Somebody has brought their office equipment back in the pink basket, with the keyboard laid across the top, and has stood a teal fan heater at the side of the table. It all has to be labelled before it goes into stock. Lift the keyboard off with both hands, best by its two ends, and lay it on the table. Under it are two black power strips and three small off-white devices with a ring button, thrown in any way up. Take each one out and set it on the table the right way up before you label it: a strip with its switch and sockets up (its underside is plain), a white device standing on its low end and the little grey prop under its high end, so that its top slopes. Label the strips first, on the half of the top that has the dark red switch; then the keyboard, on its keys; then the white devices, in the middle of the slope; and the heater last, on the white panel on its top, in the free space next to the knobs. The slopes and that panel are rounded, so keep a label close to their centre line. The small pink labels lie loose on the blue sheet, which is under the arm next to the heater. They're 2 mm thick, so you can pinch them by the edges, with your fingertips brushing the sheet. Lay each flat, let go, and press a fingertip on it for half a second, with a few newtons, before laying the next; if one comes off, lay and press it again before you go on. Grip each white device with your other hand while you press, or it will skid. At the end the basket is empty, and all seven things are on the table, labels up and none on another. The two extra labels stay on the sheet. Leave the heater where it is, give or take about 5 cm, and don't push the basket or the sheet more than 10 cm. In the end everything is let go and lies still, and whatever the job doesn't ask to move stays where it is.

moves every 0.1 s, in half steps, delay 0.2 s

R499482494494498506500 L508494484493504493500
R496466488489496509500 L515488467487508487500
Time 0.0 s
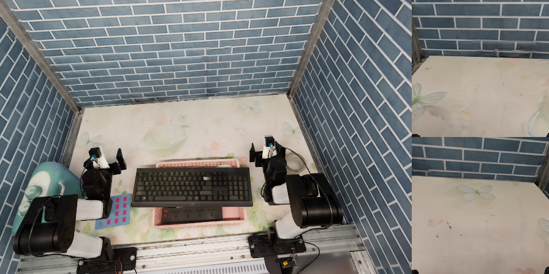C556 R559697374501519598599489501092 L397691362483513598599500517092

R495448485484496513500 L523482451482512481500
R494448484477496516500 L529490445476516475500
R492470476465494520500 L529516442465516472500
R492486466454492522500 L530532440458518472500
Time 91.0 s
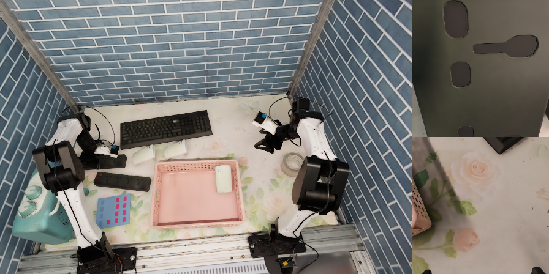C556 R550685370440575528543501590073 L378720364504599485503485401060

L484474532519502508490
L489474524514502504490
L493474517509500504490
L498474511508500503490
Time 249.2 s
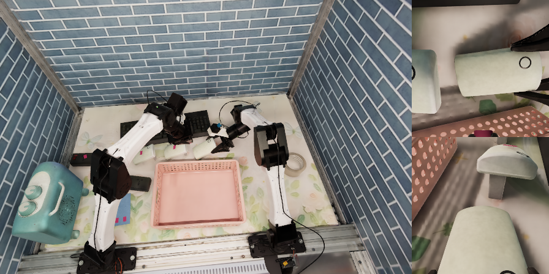C556 R501712380417550474470500595065 L481694374539591513591459512011

L513488502502504494500
L512490503502504494500
L512490503502502494500
L512490503
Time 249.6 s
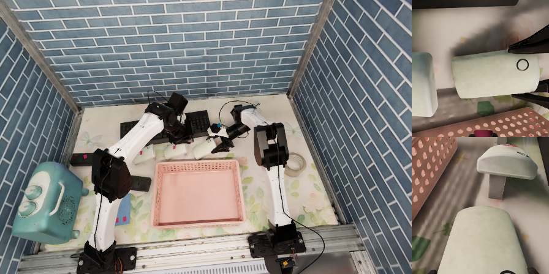C556 R501712380417550474470500595065 L482694375540591512590459512011

L509492504
L508496503
L503500502
hold
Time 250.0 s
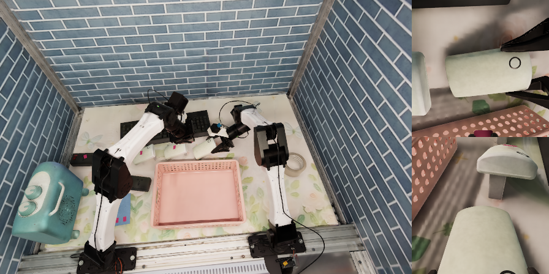C556 R501712380417550474470500595065 L483692375542590513590457511011

hold
hold
hold
hold
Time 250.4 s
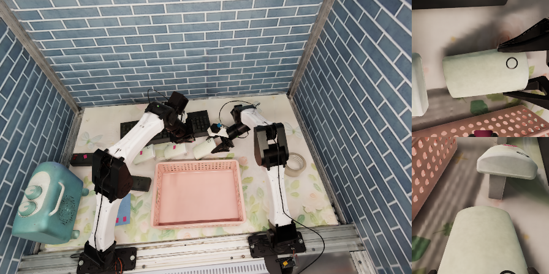C556 R501712380417550474470500595065 L484692375542590513589456511011

hold
L497504501
L498504499
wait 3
L512526503499502502500
L528552509499504502500
L528552509
L531556508500504500500
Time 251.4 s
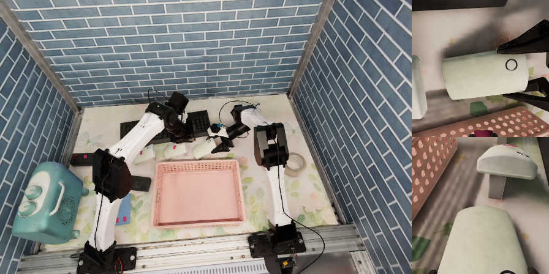C556 R501712380417550474470500595065 L484693375542590513589456511011

L527548510501504498500
L526540515
L524540514
L522534510
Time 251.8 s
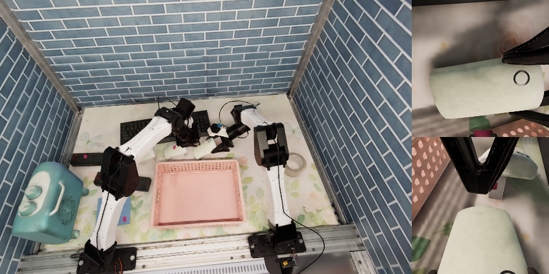C556 R501712380417550474470500595065 L489703376542590510590457509011

L519524508
L516518505
L508514503
L503510502
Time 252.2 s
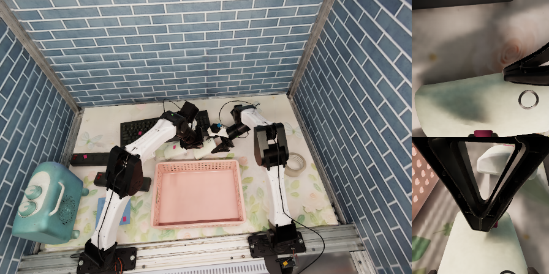C556 R501712380417550474470500595065 L492708377543590511590457508011

L500506500
L500504500
L502508501
L504512501
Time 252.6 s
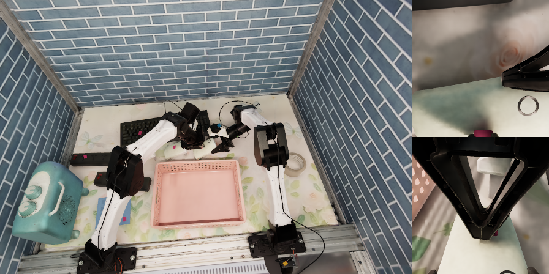C556 R501712380417550474470500595065 L493709378543590511589456508011

L504516501
L506518502
L506518502
L506516502
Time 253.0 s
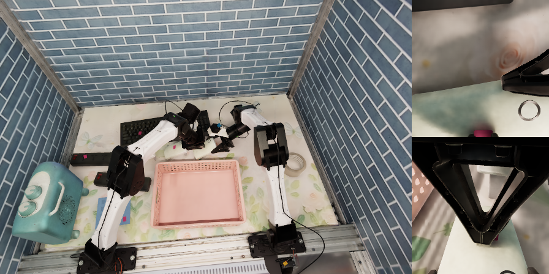C556 R501712380417550474470500595065 L493710378543590511589456508011

L506516502
L506516502
L506516502
L506516502
L506516502
L506516502
L503514502
L503514502
L504514501
L504514501
L504514501
L504514501
L504514501
L504514501
L500508500501502503513
L497502501501502503513
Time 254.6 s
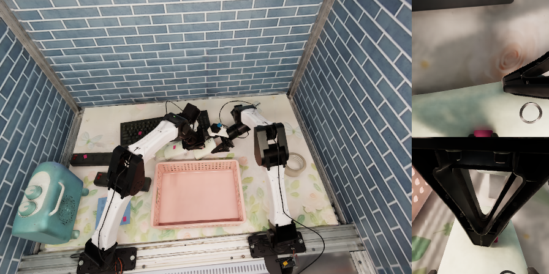C556 R501712380417550474471501596065 L494711378543589511589456509011

L497502498501502503509
L491506496
L480484494
L471464490
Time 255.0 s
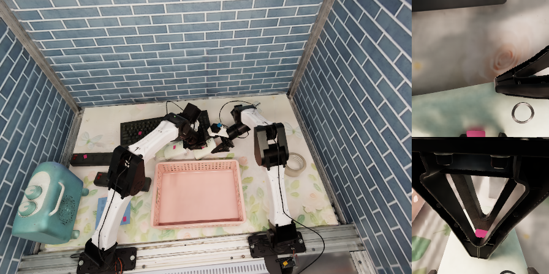C556 R501712380417550474471501596065 L495710378544589512589455508023

L462444489
L453424484
L461424484
L467422495
L461428501508500503500
L451436501508500506500
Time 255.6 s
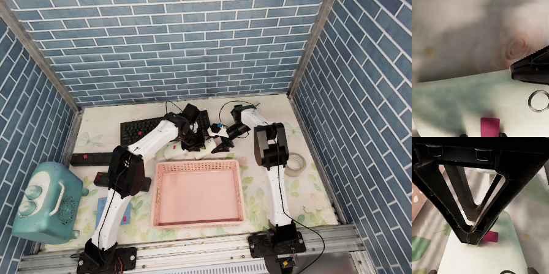C556 R501712380417550474471501596065 L493711376541591507590458509023

L462448504509500504500
L472456506509500501500
L485460505510500499500
L488456504510500499500
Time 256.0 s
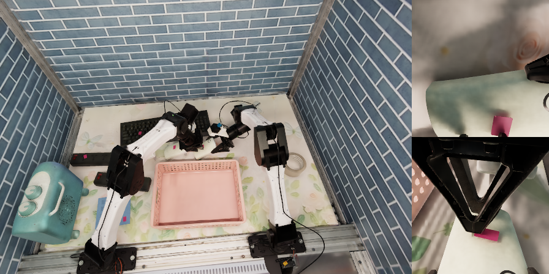C556 R501712380417550474471501596065 L490712376539592506591460510023

L489462505510500499500
L490466508508500498500
L492472509508500498500
L492476512508498498500
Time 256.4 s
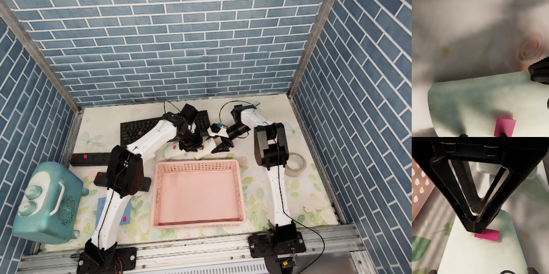C556 R501712380417550474471501596065 L490712376540592506591460509023

L495482511508498498500
L497484512508498498500
L497484512507498500500
L497484512507498500500
L497484512510500499500
L497484512509500501500
L497484512507498500500
L496484514507498500500
L497484512507498500500
L497484512510498499500
L496484514510498499500
L496484514507498500500
L496484514507498500500
L497484512507500500500
L497484512507500500500
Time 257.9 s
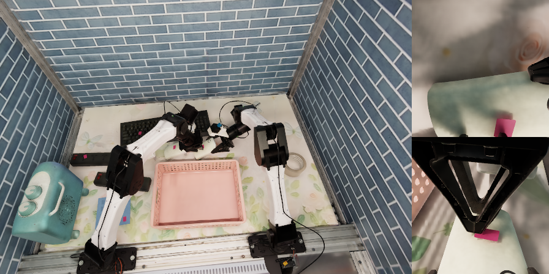C556 R501712380417550474471501596065 L490712376540592507591460509023

L499488516507498500500
L502494518507498500500
L503500517507498500500
L505506515506500502500
L507510514
L506514513503500502500
L507520512502500504500
L509526511
L509524511
L508524510
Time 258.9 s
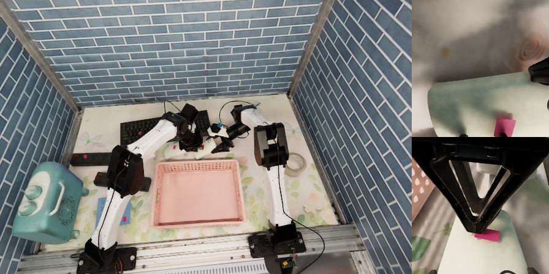C556 R501712380417550474471501596065 L490712376539592506591460510023

L508524510
L508524510
L508524510
L508524510
L508524510
L508524510
L508524510
L508524510
L508524510
L508524510
L508524510
L508524510
L508524510
L506510513506500502500
L502496516510500499500
L496480514510500499500
L488466514511498498500
R500498500500500500523 L477440509510498499500
R500498500500500500523 L465416506510498499500
R499494502499500502516 L463414502510498499500
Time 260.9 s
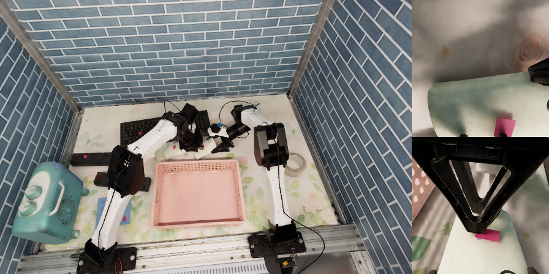C556 R501713380418551474470501596068 L490712376539592506591460510023

R500472512504502508500 L451392487509500501500
R499462516506504509500 L439372476509500501500
R500462519507504507500 L435368471509500501500
R507448519506504509500 L429376455507500504500
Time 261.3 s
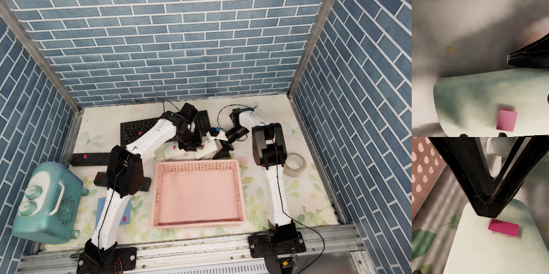C556 R502717377420552470469505595088 L488709375539592506592461510023

R514434519504504508500 L424392440504500508500
R523428515503502507500 L418404429500500512500
R523440508 L430416442501500510500
R524442504 L426426442503500509500
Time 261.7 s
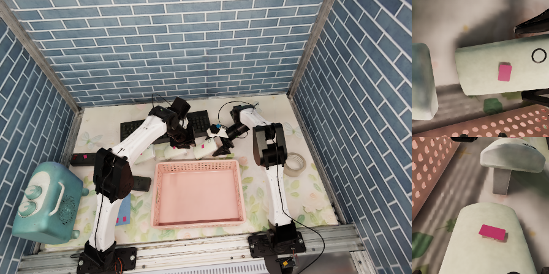C556 R502713380419552472469503595088 L482698370537593507592462510023

R524444499 L420440433502500511500
R525438502 L411446420501500513500
R523452501 L429440441504500508500
R518474495 L428444443507500507500
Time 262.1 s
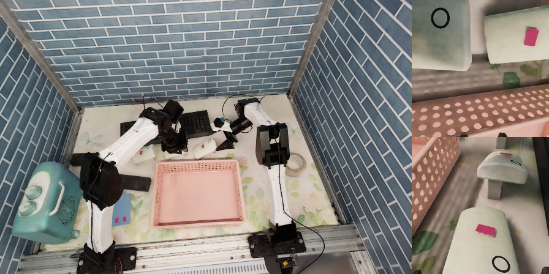C556 R505704382418551473469501595088 L473694361532595504594468511023

R509494489 L424456438506500509500
R504500493 L415466425502498511500
R502502497 L429462444506498509500
R504502498 L431462445507500507500
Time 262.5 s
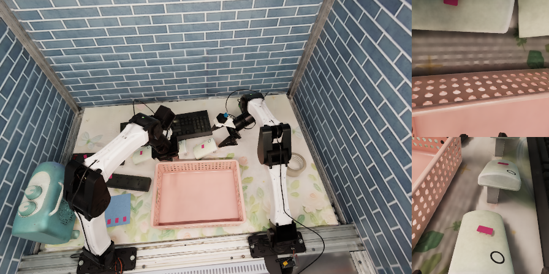C556 R508700382418551473469501595088 L465693352527596503595473512023

L429470441506500509500
L419478430505500511500
L432472443506500509500
L432474443506500509500
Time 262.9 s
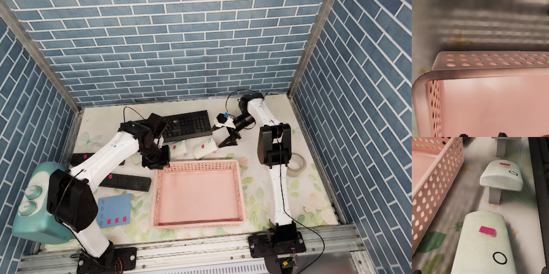C556 R508699382418550473469501595088 L456694343523597501597477513023

L430478439506500509500
L420486426504500512500
L433480442505500511500
L435482443505500511500
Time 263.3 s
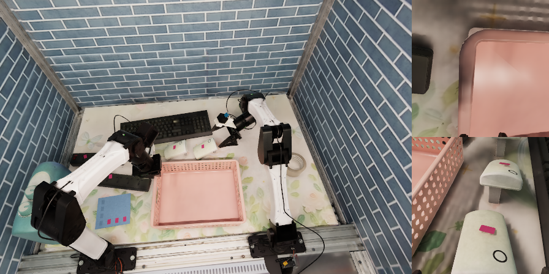C556 R508699382418550473469501595088 L448696335518598501597482514023

L431488438502500511500
L419494423500500512500
L432486436502500511500
L433488434502502511500
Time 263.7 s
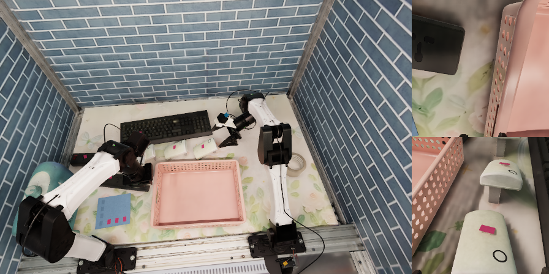C556 R508699382418550473469501595088 L440698327514599501598486515023

L432492429500502512500
L423498421498500513500
L433494432498502513500
L441492437500502512500
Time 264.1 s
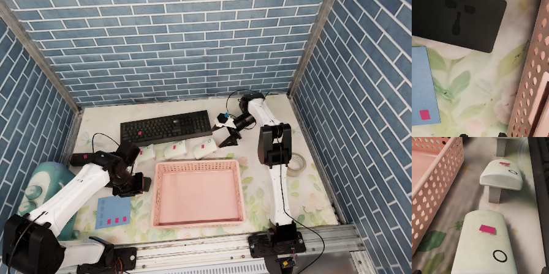C556 R508699382418550473469502595088 L432699319510599501598490515023

L446492443498502511500
L449494443498502511500
L454492446498502511500
L460492452497502508500
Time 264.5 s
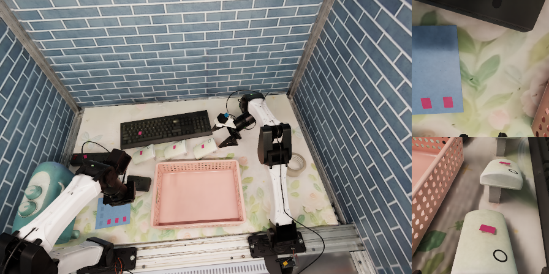C556 R508700382418550473469502595088 L425701313506600501599494516023

L464490457497502508500
L467490459498502506500
L470490461498502506500
L470490461498502506500
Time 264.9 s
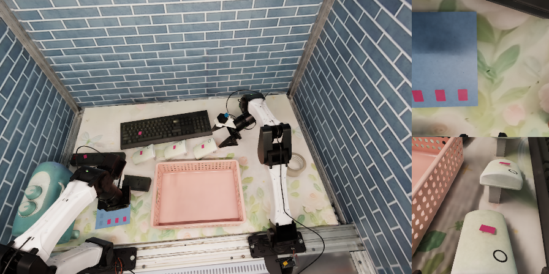C556 R508700382418550473469502595088 L421701309503600500599497516023

L470490461498502506500
L474490464498502506500
L479488467
L481488471
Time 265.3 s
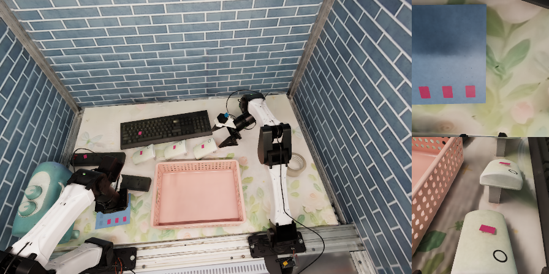C556 R508700382418550473469502595088 L420702307502600500599498516023

L483488472
L484488473
L483488475
L487490477
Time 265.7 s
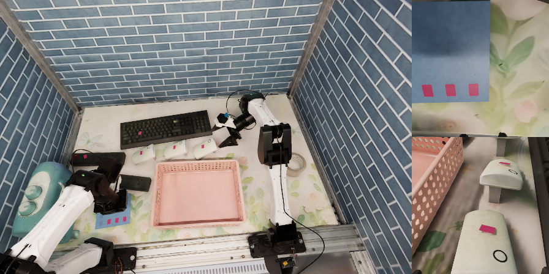C556 R508700382418550473469502595088 L419702306502600500599498515023

L490494482
L495498489
L498500496
hold
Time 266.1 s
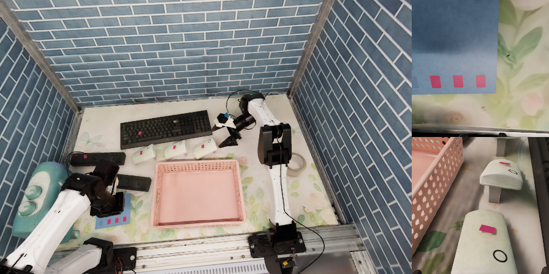C556 R508700382418550473469502595088 L417700303500600500599500515023

hold
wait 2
L502530504
L502560504
L502556504
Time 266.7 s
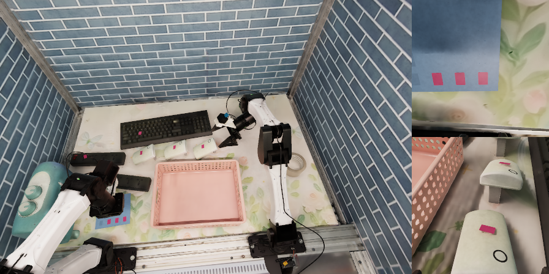C556 R508700382418550473469502595088 L417701303500600499599500515023

L506554513506498499500
L506550523508498498500
L506554520507498497500
L505536518506498499500
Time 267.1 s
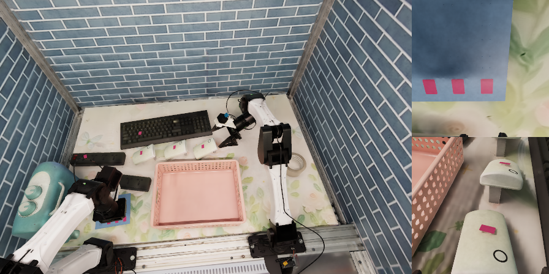C556 R508700382418550473469502595088 L416710301499600497599501515023

L507528522508498498500
L506526520508498498500
L505530515
L504526512
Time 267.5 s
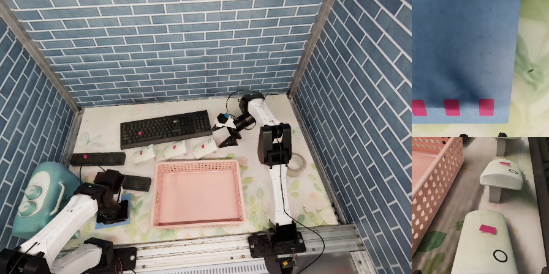C556 R508700382418550473469502595088 L416716301500600498599501515023

L505518515
L506510513
L504504512
L503502509
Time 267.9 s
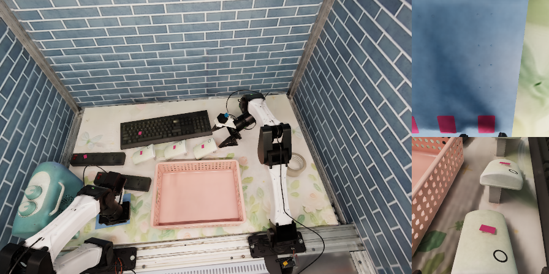C556 R508700382418550473469502595088 L416720302500600498599501515023

L503502507
L504508505
L502514504
L501518503
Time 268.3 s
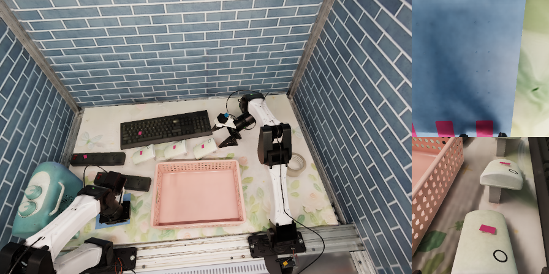C556 R508700382418550473469502595088 L417720303500600499599500515023

L501518503
L501512506
L502508501
L502508501
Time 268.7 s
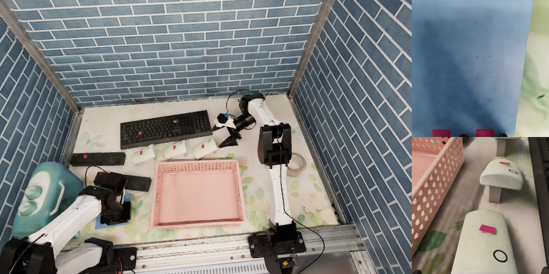C556 R508700382418550473469502595088 L416722302500600499599500515023

L502508501
L500508500
L500508500
L500508500
L500508500
L500508500
L500508500
L502508501
L502508501
L500508500
L500506500500498500485
L500504500500498500485
L500506500500498500492
L499506497
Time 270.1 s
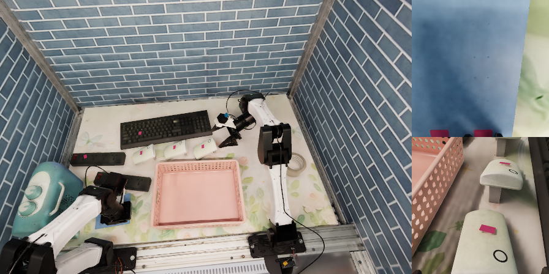C556 R508700382418550473469502595088 L417722303500600499599500515014

L499504497
L499504497
L500492500
L500478500
L500436500
L501392506
L503356517513508499500
L503346517520514499500
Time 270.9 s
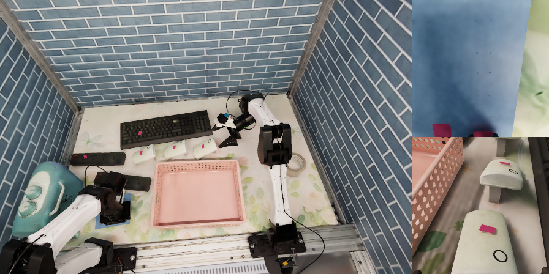C556 R508700382418550473469502595088 L417719303500600499599500516011

L501352506523524501500
L499356504525530502500
L502356508529536503500
L503356514534538503500
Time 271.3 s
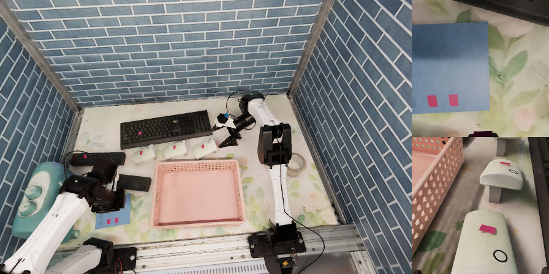C556 R508700382418550473469502595088 L418697309502599513599497512011

L501356517537538503500
L498356518538540504500
L479362510538536504500
L462366504537534503500
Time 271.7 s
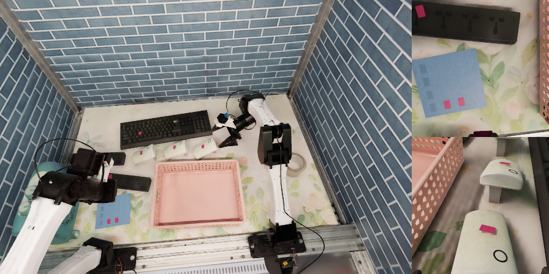C556 R508700382418550473469502595088 L418675313505595531600496495011

L453398491525512502500
L457422481516496501500
L459450475507482500500
L453462474504472498500
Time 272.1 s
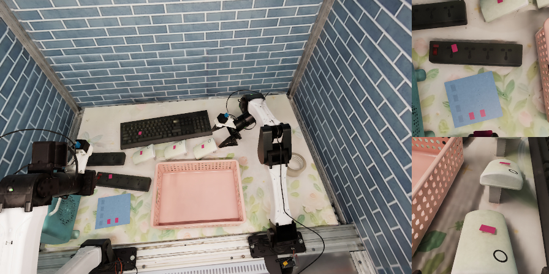C556 R508700382418550473469502595088 L409657316503589546600501493011

L444470475504464498500
L443474474506462499500
L443476474506462499500
L442476476507460500500
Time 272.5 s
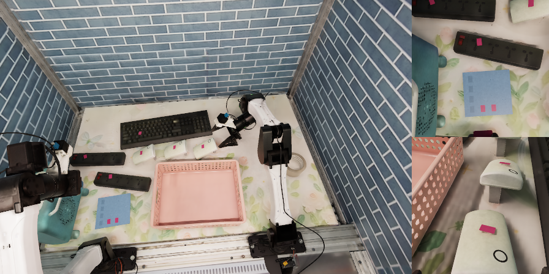C556 R508700382418550473469502595088 L401654313495589546600501510011

L442476479509460501500
L442478479509460501500
L444476483508462503500
L449476486509466504500
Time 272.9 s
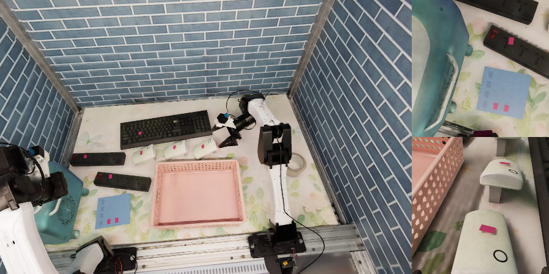C556 R508700382418550473469502595088 L388654308482590541592501538011

L458474491509472504500
L472474496511482505500
L476472501512486508500
L476472501512486508500
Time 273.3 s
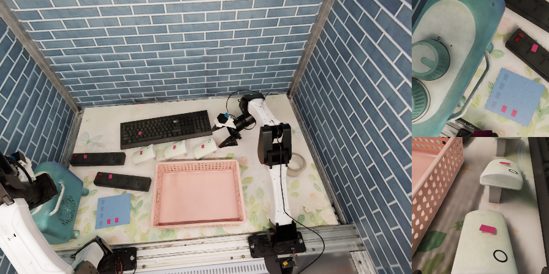C556 R508700382418550473469502595088 L380654304476590536583500555011

L474472500512486508500
L474472500509486508500
L477472502509488508500
L477470502511488509500
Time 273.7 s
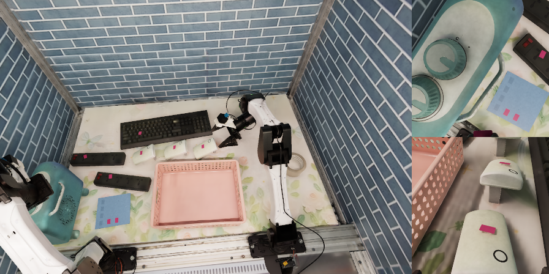C556 R508700382418550473469502595088 L377654303474590534579499562011

L476470501511486509500
L480470501511490509500
L488472504511494509500
L491472506511498509500
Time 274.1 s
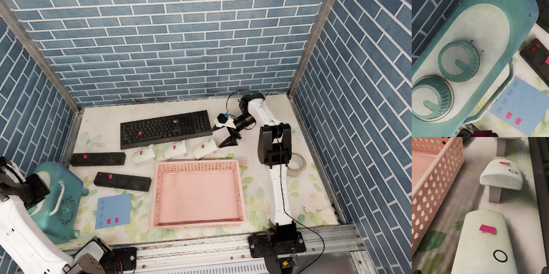C556 R508700382418550473469502595088 L374654302472590532574499567011

L494472506509498508500
L494472506509500508500
L495472504509500508500
L495476504507500507500
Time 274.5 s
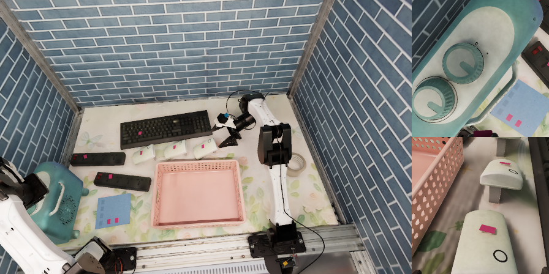C556 R508700382418550473469502595088 L374654302471590532573499568011

L498486503506500506500
L501492503
L502496501
hold
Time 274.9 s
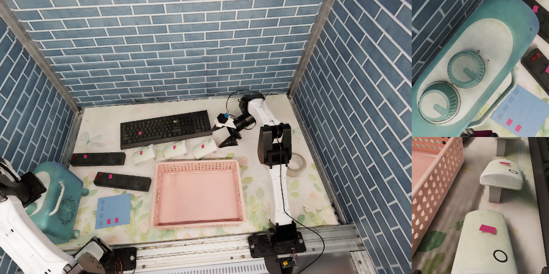C556 R508700382418550473469502595088 L373651303468588535573500568011

hold
hold
hold
hold
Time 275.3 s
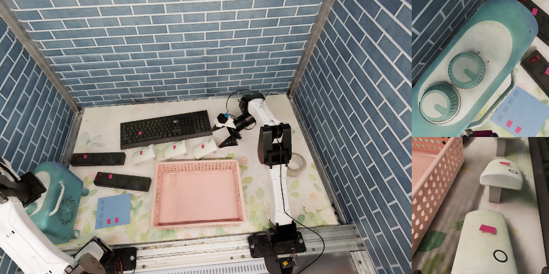C556 R508700382418550473469502595088 L373651303467588535573500569011

L484512521493502493500
L469522544487502487500
L468522548487502487500
L461530556484502485500
L460532557483500486500
L469516547489500491500
L468522548488500490500
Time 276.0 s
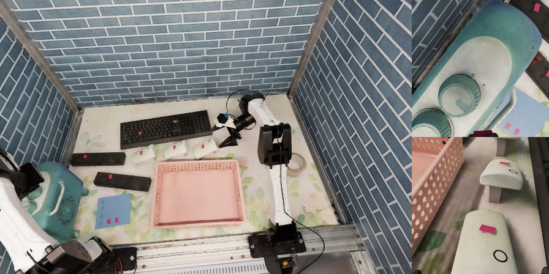C556 R508700382418550473469502595088 L367655311475592529574499568011

L470526542486500488500
L470526542484502487500
L482524527488502490500
L496528509488500490500
